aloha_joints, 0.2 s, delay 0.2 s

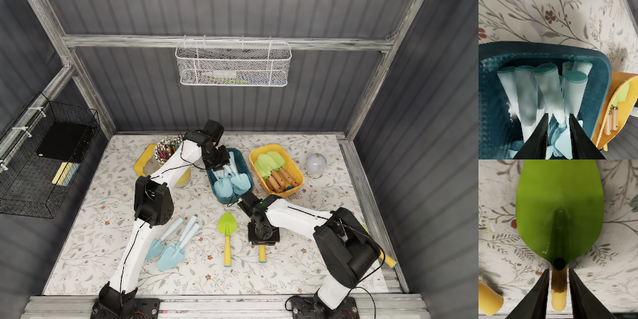R joints 40 97 57 -50 1 42, 210 -125 20, -1 0 -100, -2 -100 0, 31. L joints -25 149 144 -62 14 -50, 512 13 66, 23 -38 -90, 32 -84 44, 31. Camera -106 -40 893, 62 -1 -79, -1 -100 0
[-0.440, 2.605, 2.515, -1.086, 0.244, -0.878, 0.34, 0.702, 1.702, 0.992, -0.868, 0.014, 0.732, 0.34]

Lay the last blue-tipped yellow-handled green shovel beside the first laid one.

[-0.435, 2.490, 2.442, -1.043, 0.241, -0.878, 0.33, 0.697, 1.639, 1.040, -1.029, 0.013, 0.681, 0.33]
